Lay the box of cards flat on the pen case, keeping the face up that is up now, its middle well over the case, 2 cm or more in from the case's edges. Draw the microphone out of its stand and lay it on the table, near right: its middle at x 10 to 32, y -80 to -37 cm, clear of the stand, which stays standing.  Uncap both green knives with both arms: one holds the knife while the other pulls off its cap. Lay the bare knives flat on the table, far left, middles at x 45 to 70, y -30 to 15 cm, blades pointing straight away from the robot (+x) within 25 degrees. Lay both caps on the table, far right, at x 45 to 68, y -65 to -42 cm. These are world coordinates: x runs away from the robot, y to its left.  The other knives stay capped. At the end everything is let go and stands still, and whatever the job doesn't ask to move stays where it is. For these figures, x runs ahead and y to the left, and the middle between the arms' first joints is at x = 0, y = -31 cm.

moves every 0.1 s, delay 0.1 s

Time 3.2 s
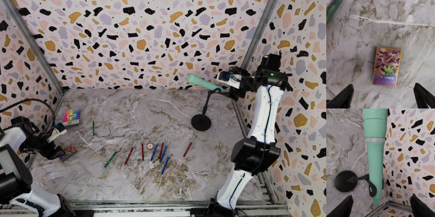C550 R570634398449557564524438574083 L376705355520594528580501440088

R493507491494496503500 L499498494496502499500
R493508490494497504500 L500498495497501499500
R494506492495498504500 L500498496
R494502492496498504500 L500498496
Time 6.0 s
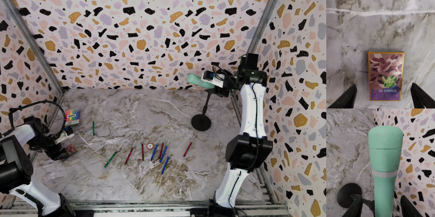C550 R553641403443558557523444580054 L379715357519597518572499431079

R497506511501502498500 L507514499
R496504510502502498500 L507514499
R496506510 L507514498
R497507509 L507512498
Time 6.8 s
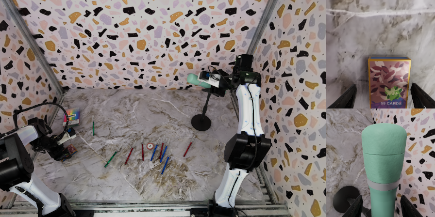C550 R552643405443558559524443579054 L379718358518597519572500431079

R500503504 L506507495497500500500
R500503503 L505506495
R500503502 L503503497
R501502501 L501501499
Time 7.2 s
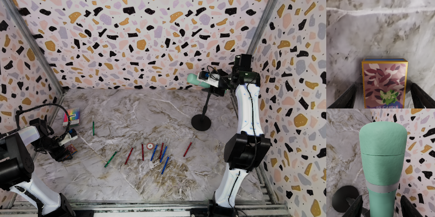C550 R551643406445558559524443579054 L381720357518597517572498430079

hold
hold
hold
R500499500500500500495 L500500500500500500495
R500499500500500500495 L500500500500500500495
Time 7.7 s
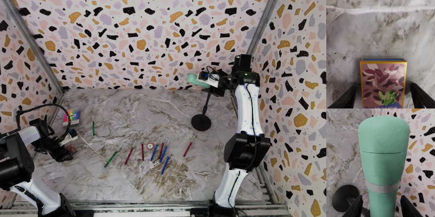C550 R552644406445559559524443579052 L381720357518597516572498431077

R500499500500500500494 L500500500500500500494
R500499500500500500494 L500499500500500500494
R500499500500500500494 L500500500500500500494
R500499500500500500494 L500500500500500500494
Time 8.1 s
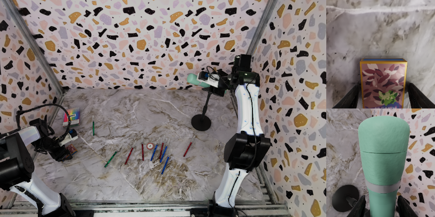C550 R552644406445559559524443579044 L381720357518597516572498431069

R500499500500500500494 L500500500500500500494
R500499500500500500494 L500500500500500500494
R500500500500500500494 L500500500500500500494
R500501500499500500494 L500500500500500500494
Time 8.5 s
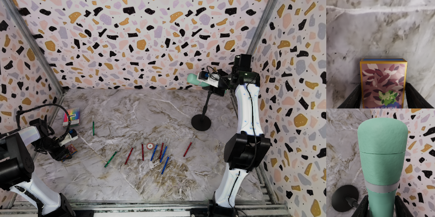C550 R552643406445558560524442578035 L381720357518597516572498431061

R500501500499500500494 L500499500500500500494
R500501500499500500494 L500500500500500500494
R500501501500500500495 L500499500500500499494
R499501501500500500495 L500499500500500499494
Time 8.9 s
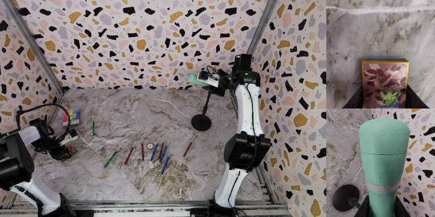C550 R552643406446559560524443579032 L380720357518597517572499431054

R499501501500500500507 L500499500500500499495
L500499500500500499495
R495498501 L500484502500497499507
R491496500 L500470502500493499500
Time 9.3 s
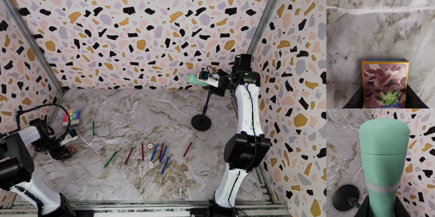C550 R552643406446559560524443579032 L381720357518597516572498431054

R488493499 L499457504501489500500
R478486497 L496458519502485501500
R470480496 L493463531503482501500
R470478496 L492474535502483501500
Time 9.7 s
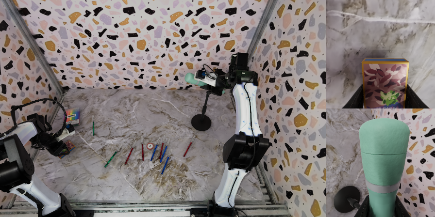C550 R546641406446560559523443579032 L380709361516597518580498440054

R472479496 L491487537500482501500
R476485497 L491495537498482500500
R477487497498502501500 L490496542499481500500
R484495499497502500500 L491494531501485501500
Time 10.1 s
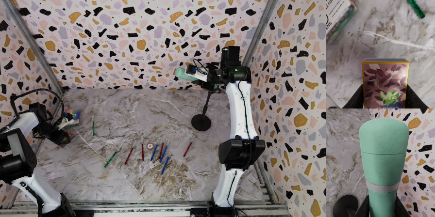C550 R537632404444557560522440577032 L378708372514597519587497451054

R490502501496502500500 L490492532501485502500
R494506503495503500500 L489492535501484502500
R493505503496502500500 L487491546502483502500
R494504502497502500500 L490493534502487502500
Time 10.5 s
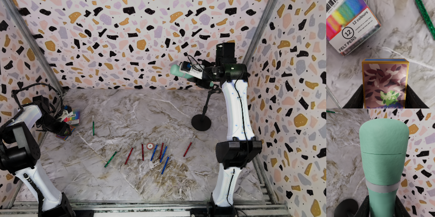C550 R531629403444557560523441578032 L375707385510597521594497466054

R497505502 L491494531501486501500
R501506503 L490493533500485501500
R502505503 L488492544501483502500
R502505503 L491494532501487502500
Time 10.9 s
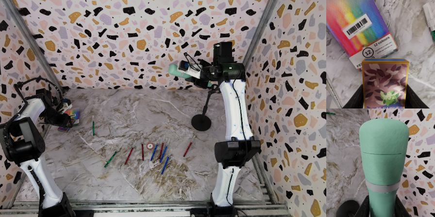C550 R530629403445558560524442578032 L373707394508597522597497477054

R502505503 L492495529500486501500
R502505503 L491494529499484501500
R501504503 L488493537501483502500
R501504503 L492495527500487502500
